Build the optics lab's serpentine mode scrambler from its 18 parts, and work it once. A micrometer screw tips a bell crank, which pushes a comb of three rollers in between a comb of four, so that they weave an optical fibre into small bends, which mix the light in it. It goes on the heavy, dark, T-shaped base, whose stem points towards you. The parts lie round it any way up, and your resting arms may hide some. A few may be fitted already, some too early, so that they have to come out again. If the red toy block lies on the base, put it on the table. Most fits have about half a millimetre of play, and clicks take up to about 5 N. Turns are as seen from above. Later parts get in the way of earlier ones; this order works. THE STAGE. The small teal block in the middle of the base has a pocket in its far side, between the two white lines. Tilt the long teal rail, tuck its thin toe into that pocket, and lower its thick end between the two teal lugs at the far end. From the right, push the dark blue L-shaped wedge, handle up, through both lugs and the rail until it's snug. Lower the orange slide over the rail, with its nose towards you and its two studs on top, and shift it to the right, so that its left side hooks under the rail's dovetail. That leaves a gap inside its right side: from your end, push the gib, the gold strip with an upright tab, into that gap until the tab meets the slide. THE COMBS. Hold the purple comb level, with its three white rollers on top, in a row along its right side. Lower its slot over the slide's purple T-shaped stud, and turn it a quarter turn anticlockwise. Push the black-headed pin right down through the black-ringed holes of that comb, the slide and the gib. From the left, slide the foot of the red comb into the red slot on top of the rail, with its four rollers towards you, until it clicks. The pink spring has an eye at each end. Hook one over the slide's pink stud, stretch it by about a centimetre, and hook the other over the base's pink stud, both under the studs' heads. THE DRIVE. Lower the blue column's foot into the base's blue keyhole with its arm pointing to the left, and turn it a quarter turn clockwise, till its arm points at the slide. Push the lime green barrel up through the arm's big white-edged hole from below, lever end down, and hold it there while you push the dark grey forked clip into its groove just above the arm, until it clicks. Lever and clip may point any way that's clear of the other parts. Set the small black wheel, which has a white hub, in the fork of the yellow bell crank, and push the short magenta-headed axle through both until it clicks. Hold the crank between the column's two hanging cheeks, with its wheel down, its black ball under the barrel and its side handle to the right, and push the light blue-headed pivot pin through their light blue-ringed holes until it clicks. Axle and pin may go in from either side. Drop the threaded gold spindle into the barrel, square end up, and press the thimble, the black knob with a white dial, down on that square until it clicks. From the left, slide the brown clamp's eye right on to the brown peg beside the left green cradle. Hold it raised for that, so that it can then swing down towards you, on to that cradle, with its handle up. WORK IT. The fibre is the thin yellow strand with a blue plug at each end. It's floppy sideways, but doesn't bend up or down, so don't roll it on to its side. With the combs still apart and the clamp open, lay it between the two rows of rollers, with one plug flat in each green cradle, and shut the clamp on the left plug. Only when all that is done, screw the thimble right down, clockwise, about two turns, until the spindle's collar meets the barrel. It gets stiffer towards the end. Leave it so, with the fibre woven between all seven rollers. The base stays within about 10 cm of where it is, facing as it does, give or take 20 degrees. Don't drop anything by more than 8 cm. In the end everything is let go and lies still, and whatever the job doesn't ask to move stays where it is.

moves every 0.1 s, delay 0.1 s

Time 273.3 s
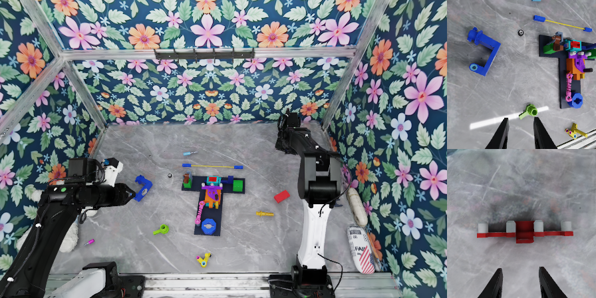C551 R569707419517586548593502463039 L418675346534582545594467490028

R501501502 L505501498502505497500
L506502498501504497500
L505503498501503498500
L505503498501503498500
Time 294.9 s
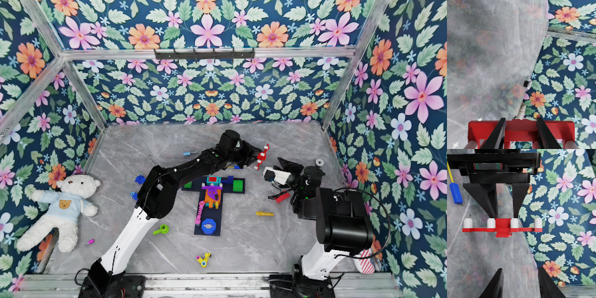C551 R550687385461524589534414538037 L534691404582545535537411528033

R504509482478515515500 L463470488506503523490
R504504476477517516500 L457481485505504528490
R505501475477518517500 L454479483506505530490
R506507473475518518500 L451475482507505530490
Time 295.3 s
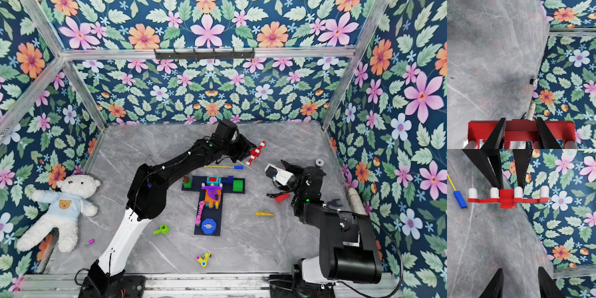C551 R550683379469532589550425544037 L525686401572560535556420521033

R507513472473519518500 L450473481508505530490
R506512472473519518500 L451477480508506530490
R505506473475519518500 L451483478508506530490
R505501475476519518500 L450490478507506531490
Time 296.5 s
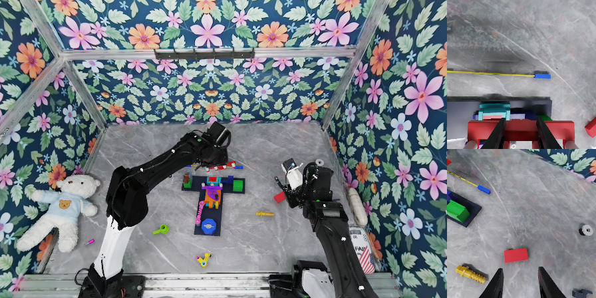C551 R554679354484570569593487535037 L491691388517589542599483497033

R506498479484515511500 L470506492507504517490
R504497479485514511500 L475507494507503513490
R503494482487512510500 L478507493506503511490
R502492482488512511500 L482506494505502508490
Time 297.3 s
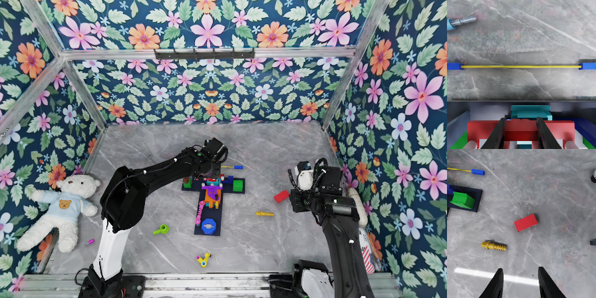C551 R557677343484583554599511513037 L483702386505588547600499492033

R499495491492507507500 L490492496501500504490
R500495491493507507500 L490492495501500504490
R500494492493507507500 L489492495500500504490
R500495492493507507500 L489492495500500504490
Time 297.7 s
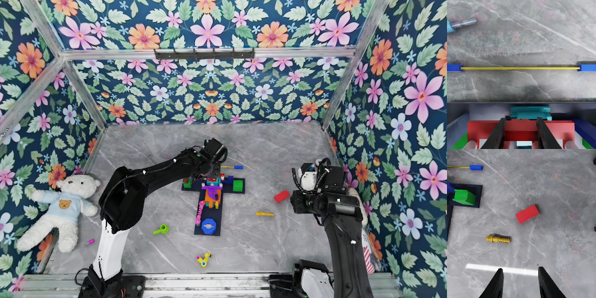C551 R557677339483585550598516506037 L483702386505588548600499492033

R499495494493506506500 L490493494500500504490
R499496497495504505500 L492494494
R498496499497502503500 L494497495
R499496501498502502500 L496500497
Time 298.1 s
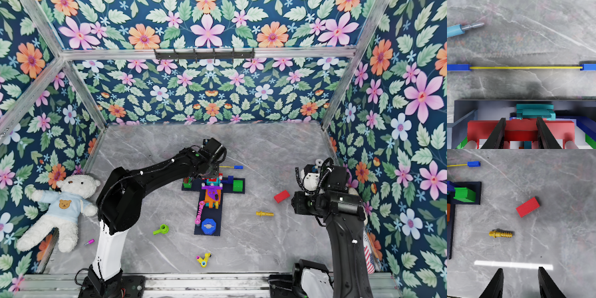C551 R557677337482587546598520501037 L481700386503587548600501492033

R499495502 L498503498
R499495503 L499502499
R499495503
R499496503
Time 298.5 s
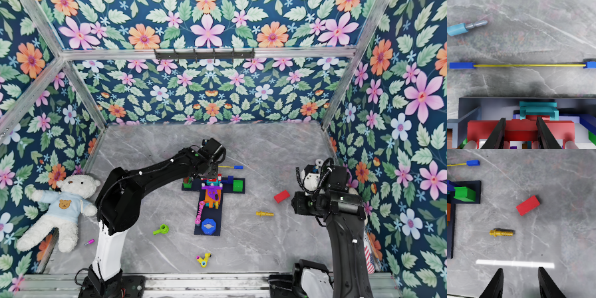C551 R557676337482587546598521500037 L480700385502588548600502492033

R499498502
hold
hold
hold
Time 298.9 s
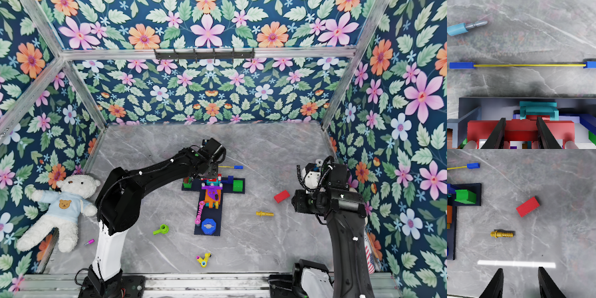C551 R557675338481587546598522498037 L480700385502588548600502492033

hold
L499502500
L498502500501500499490
L497503500
L499500502503500498490
L500495504504500497490
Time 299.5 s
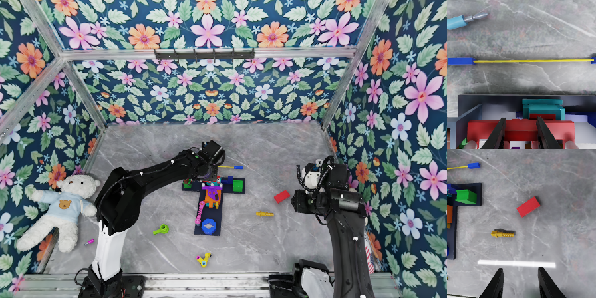C551 R557675338481587546598522499037 L479703383501589546600504492033

L500494505505500497490
L501493506504500497490
L501493506504500498490
L501494506503500498490
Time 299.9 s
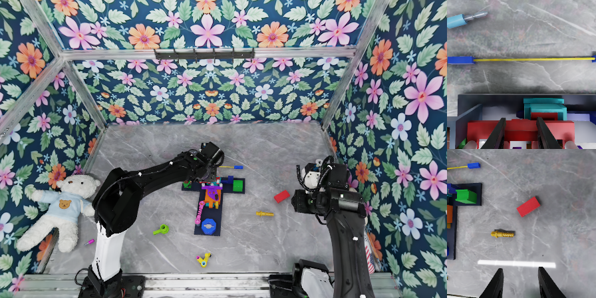C551 R557675338481587546598522499037 L479703383502588548600503491033

L501495505503500498490
L500496505
L500498505
L500500504
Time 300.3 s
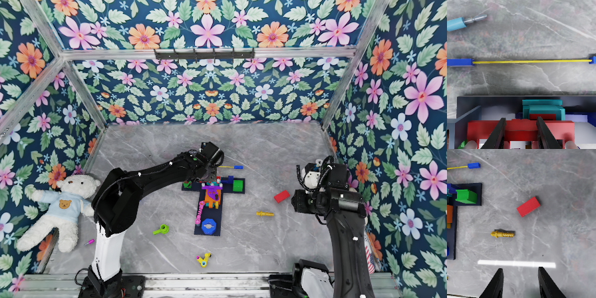C551 R557675338481587546598522499037 L479702384503587549600502491033

L500503503
L500505502
L500505502
L500506501
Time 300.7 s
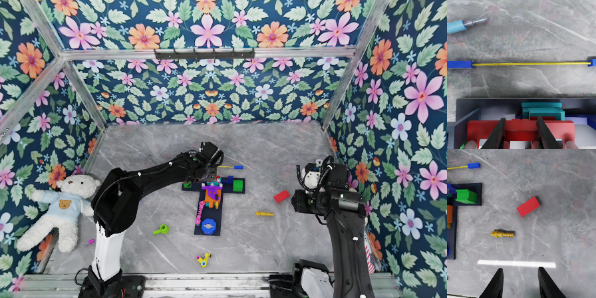C551 R557675338481587546598522499037 L479703384503586550600501491033

L500506501
L500507500
L500506500
L501506500
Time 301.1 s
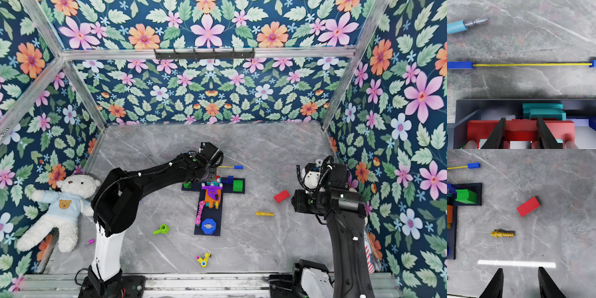C551 R557675338481587546598522499037 L479703385503586551600501491033

L501505500
L501504500
L501505500
L500505500
L500505500
L500504500
L500504500
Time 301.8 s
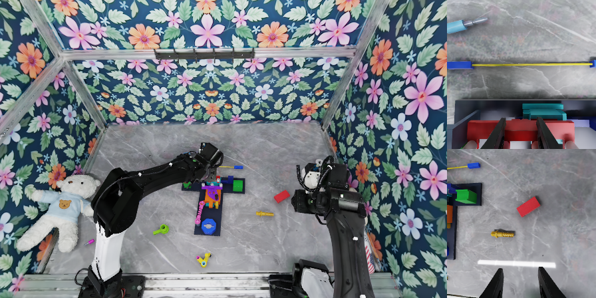C551 R557675338481587546598522499037 L479703385504586551600501491033

L500504500
L501504500
L501504499
L501504499
L500503499
L500503499
L500503500
L500503500
L500503499
hold
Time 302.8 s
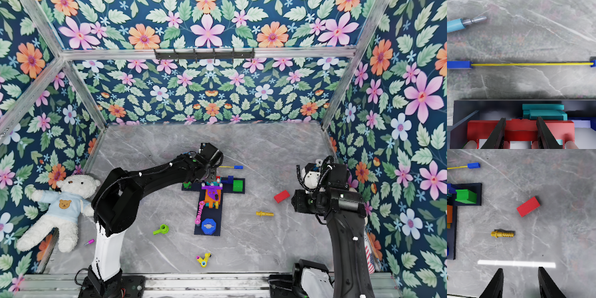C551 R557675338481587546598522499037 L479704385504586550600501491033

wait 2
L501500500
L501500501500499499490
L502500501
L503500501501499498490
L503500501501499497490
L504501501501499496490
L503501500
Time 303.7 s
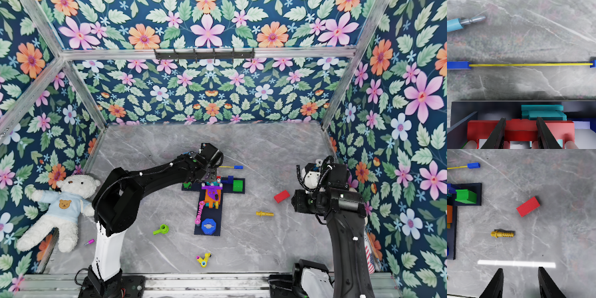C551 R557675338481587546598522499037 L479705385505586551600500491033

hold
hold
hold
L503500499500499496490
L504500499500499495490
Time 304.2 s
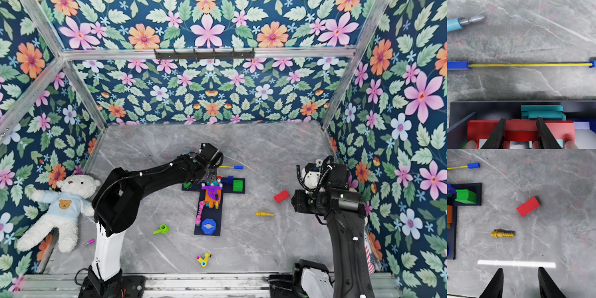C551 R557675338481587546598522499037 L479705385505586551600499492033

L506499499500501497490
L509499498500503498490
L510499498500503500490
L510499498500502501490
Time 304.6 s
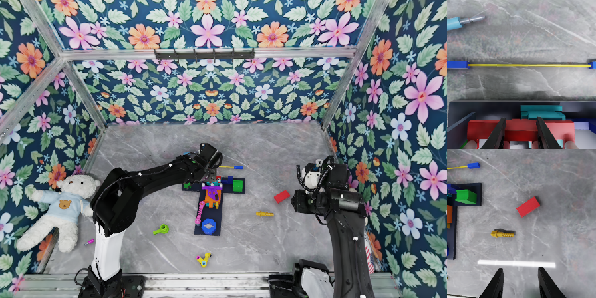C551 R557675338481587546598522499037 L479705385506586551600498492033

L509499499500500501490
L509499499500499500490
L509499500500499499490
L507499501500500497490
L507500500500502501490
L507500499500502504490
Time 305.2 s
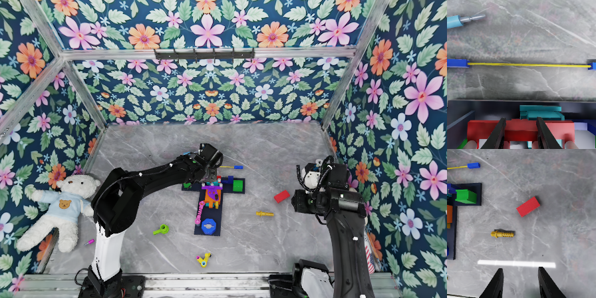C551 R557675338481587546598522499037 L479705385506586551600497494033

L507500500500502504490
L507500499500502503490
L507500499500502502490
L507500499500502502490
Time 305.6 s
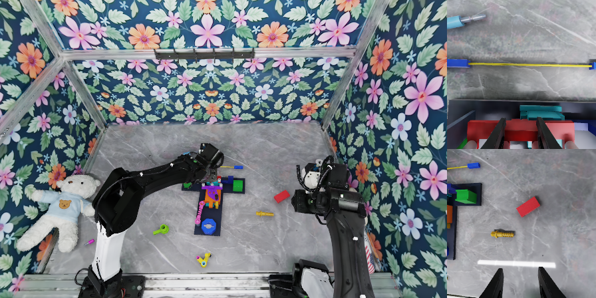C551 R557675338481587546598522499037 L480705385504586551600499494033

L507500499
L506500499
L506500500
L503500500
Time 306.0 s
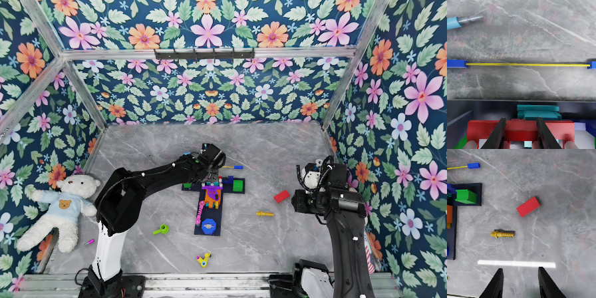C551 R557675338481587546598522499037 L482704385504586551600499492033

L498500500
L496500500
L496500500
L496500500
L497500500
L498500499
L498500499
L498500499
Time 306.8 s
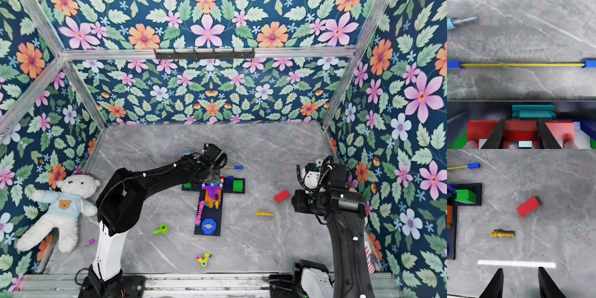C551 R557675338481587546598522499037 L482705384505586551600500492033

L498500499
L508498498500501497490
L517496498500501493490
L518496499500503494490
L517496501501504496490
L516496500501503498490
L517496500502501500490
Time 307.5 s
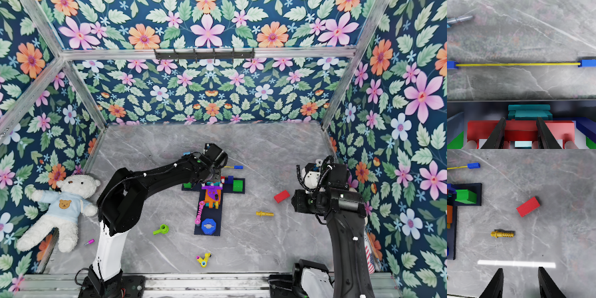C551 R557675338481587546598522499037 L484705384506586550600499490033

L517496500502498499490
L516496500502496497490
L513496501502497494490
L509497502501498492490
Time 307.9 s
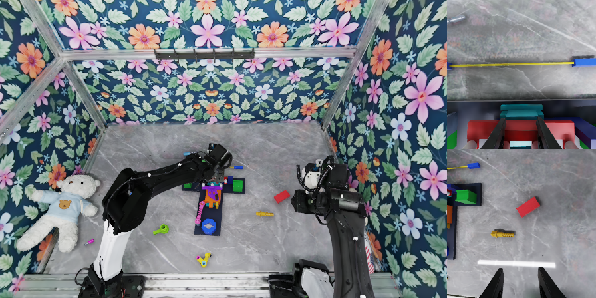C551 R557675338481587546598522499037 L487705384505586550600500490033

L511497501501501494490
L514496501502503495490
L515496501502502495490
L515496500502500495490
L515495501502500495490
L515495501502500495490
L512496501502500496490
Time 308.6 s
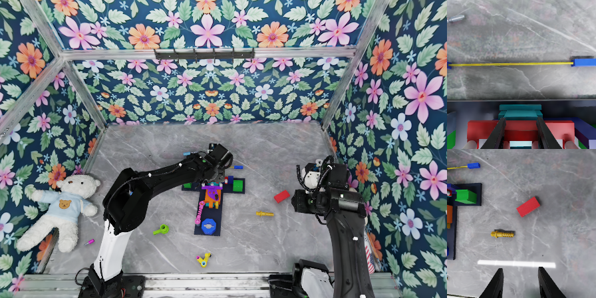C551 R557675338481587546598522499037 L487705384505587550600500490033

L509497501502499497490
L506498502502499498490
L503498502502498498490
L501499502501498499490
L499500502501498500490
L499500502
L499500502
L499500502
L499500502
L499500502
L499500502
L499500502
L499500502
hold
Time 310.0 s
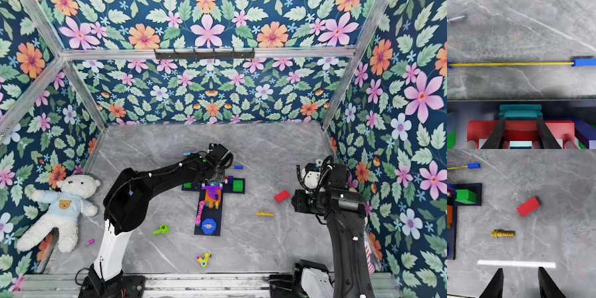C551 R557675338481587546598522499037 L487705384504587550600500491033

hold
L500500501501499500534
L500500501501499500534
L500499501501500500522
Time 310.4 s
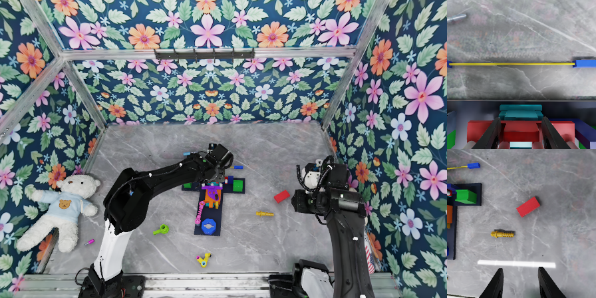C551 R557675338481587546598522499037 L487705384503587550600501492066

L501497501
L501496501
L501497501
L501497501
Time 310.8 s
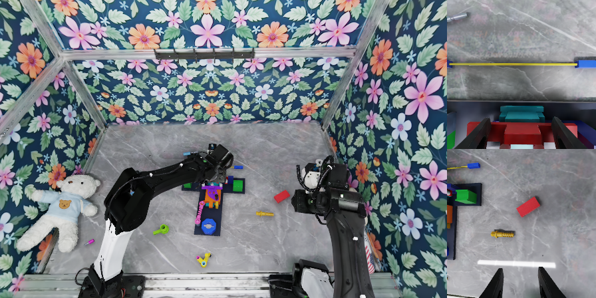C551 R557675338481587546598522499037 L487705384503586550600501493066

L501497500
L500497500
L500498500
L501496497
L502493495499501499500
L501491493
L501488491
L500483489
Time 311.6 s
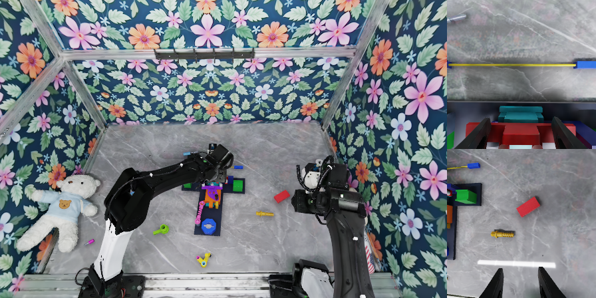C551 R557675338481587546598522499037 L487705384503586550600501492066

L500477487
L496467483
L493461480
L479462480501502498500
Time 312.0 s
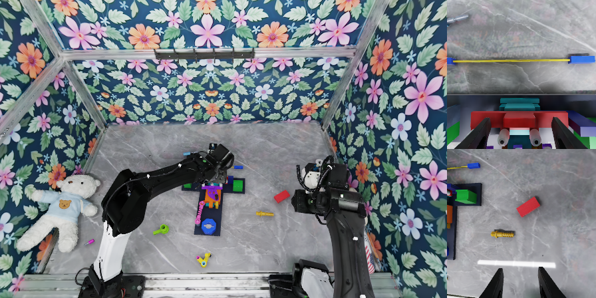C551 R557675338481587546598522499037 L487699381504586551600500491066

L466469482502504499500
L458477484502505500500
L458481491503507498500
L459485495504509497500
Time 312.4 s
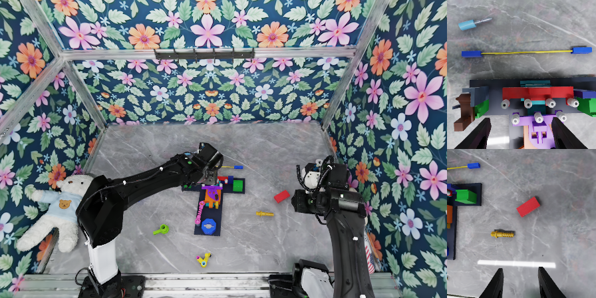C551 R557675338481587546598522499037 L475691375505585552599501488066

L461487494505510496500
L464489494506512496500
L466490495506512496500
L467491495507513496500
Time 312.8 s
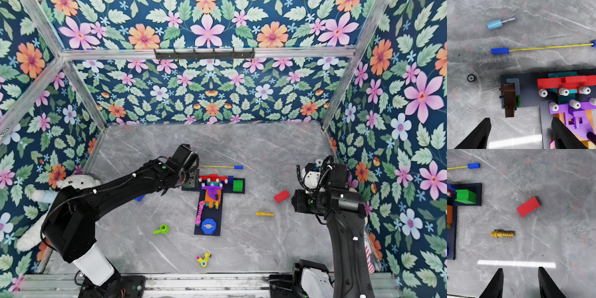C551 R557675338481587546598522499037 L459690373509584554598500483066

L467493496507513496500
L467495495507514496500
L468496495507514496500
L469498495507514496500
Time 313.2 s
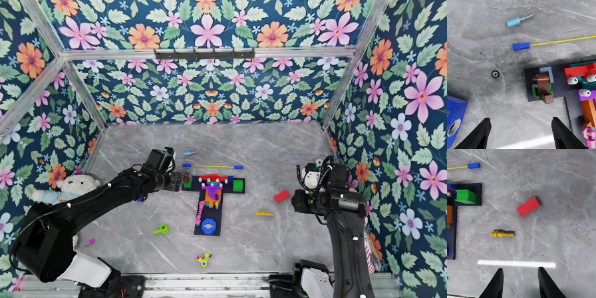C551 R557675338481587546598522499037 L444691371514581557597500476066

L469500494507515496500
L470501494507515496500
L471502494508516496500
L473503494508517496500
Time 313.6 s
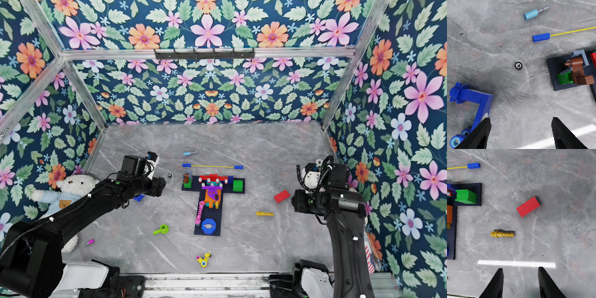C551 R557675338481587546598522499037 L429694368519579558595500470066

L473504494509517496500
L487500497508515496500
L492500497508515496500
L493499498508514496500
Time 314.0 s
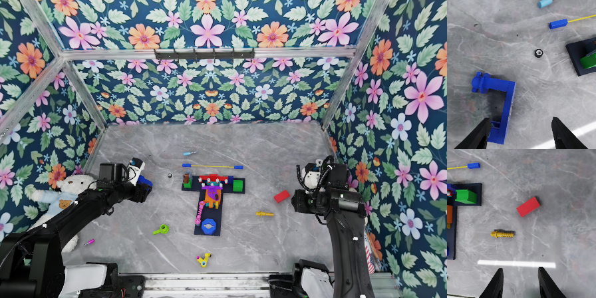C551 R557675338481587546598522499037 L419697366524577559593500462066

L490501497507512496500
L490502497507510497500
L495501497506511497500
L501500498505510497500
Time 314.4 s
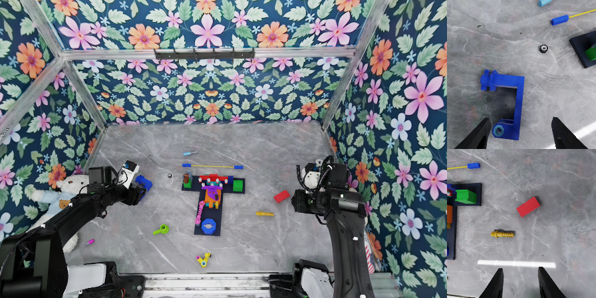C551 R557675338481587546598522499037 L413699365528574561591500458066

L504502501504508496500
L507505502503507496500
L506508502502506496500
L505507503502505497500
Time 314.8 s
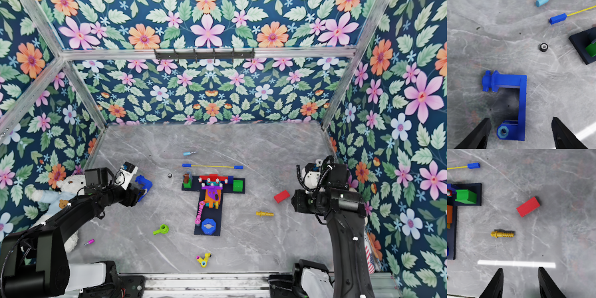C551 R557675338481587546598522499037 L412701366531573561589501454066

L504506504503505497500
L504506504503505497500
L504504502503504496500
L505501501502504496500
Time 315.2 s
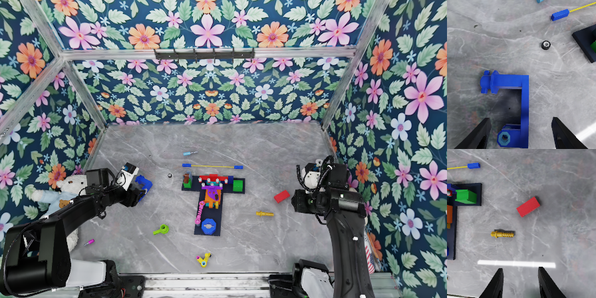C551 R557675338481587546598522499037 L411703367531573561588501453066

L506498500502504496500
L506498500502504497500
L506499500502503497500
L505499500502503497500
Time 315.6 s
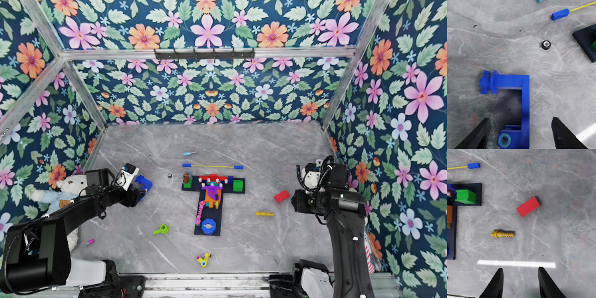C551 R557675338481587546598522499037 L412703367532572561588501452066

L505499499501503497500
L503500498500502498500
L502500499
hold
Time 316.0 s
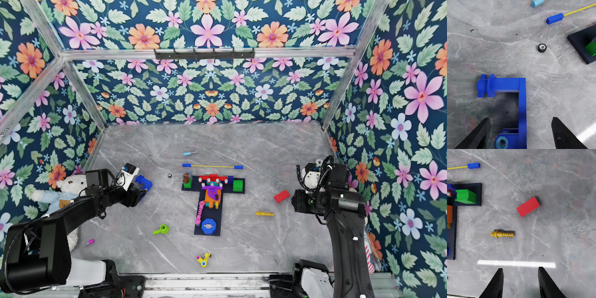C551 R557675338481587546598522499037 L413703367535571561587499450066

hold
hold
hold
L503507504500500501466
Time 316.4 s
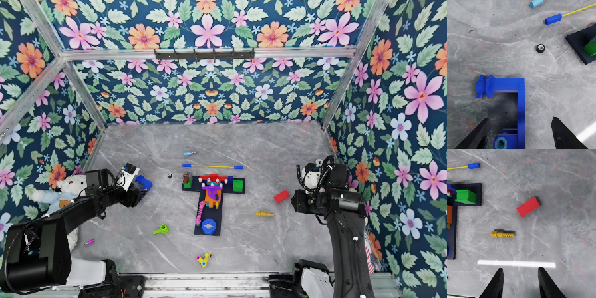C551 R557675338481587546598522499037 L413703367536571561587499450066

L506511507500500501466
L508513509500500501482
L507510510
L504506512502498501500
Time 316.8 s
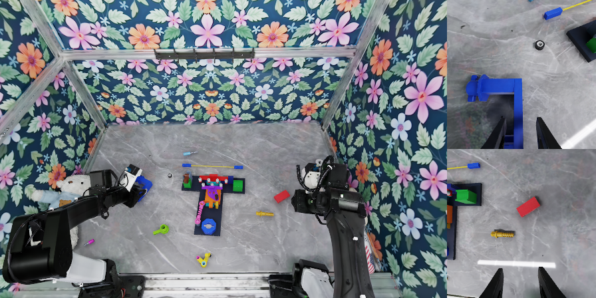C551 R557675338481587546598522499037 L415707368537571559586498448033

L501504512502497501500
L500502509501497501500
L500501508501497501500
L501502509501497501500
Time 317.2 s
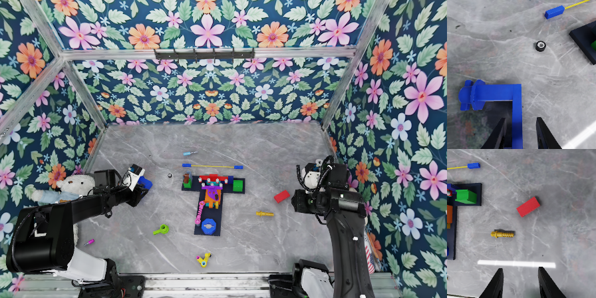C551 R557675338481587546598522499037 L416709370537571560586499449033

L502503510
L501504510
L500500509502498501500
L499497508502498501500
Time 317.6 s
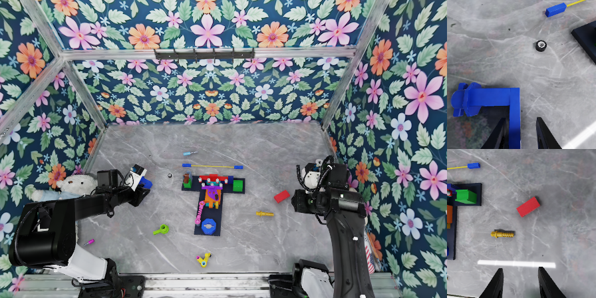C551 R557675338481587546598522499037 L417711371537571560586498449033

L499496507501498501500
L499497506
L499497506
L499497506
L499497505
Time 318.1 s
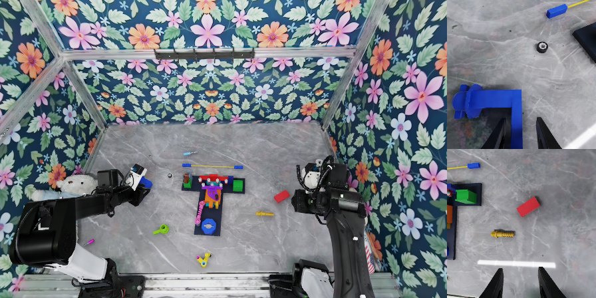C551 R557675338481587546598522499037 L417711372536571560586499449033

L499497504
L499499502
hold
hold
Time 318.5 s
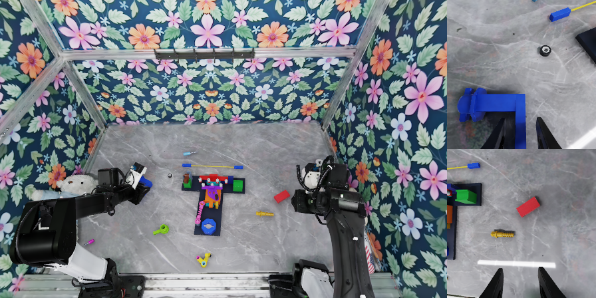C551 R557675338481587546598522499037 L416710373535571561587500450033

hold
L500500500500500500467
L500500500500500500467
L500500500500500500488
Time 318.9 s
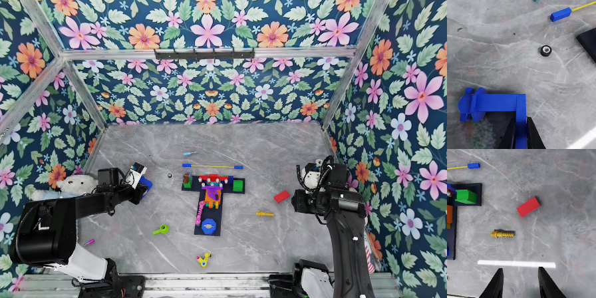C551 R557675338481587546598522499037 L416710373535571561587500450010

L500500500500500500491
L500500500500500500491
L500500500500500500491
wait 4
R496502497502492499510
R492503493503484498510
R487505490505477497506
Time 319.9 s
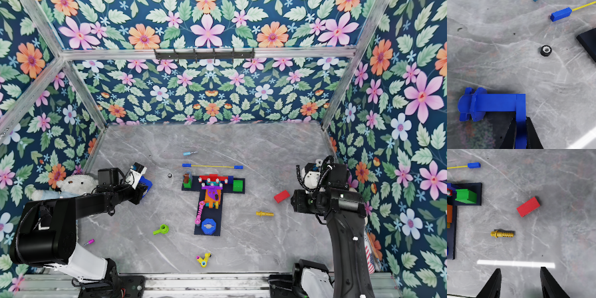C551 R557675338480587546598520504047 L416710373535571561587500450010

R484507488505473497500
R482509486504471497500
R481510486504470497500
R481511485504470497500
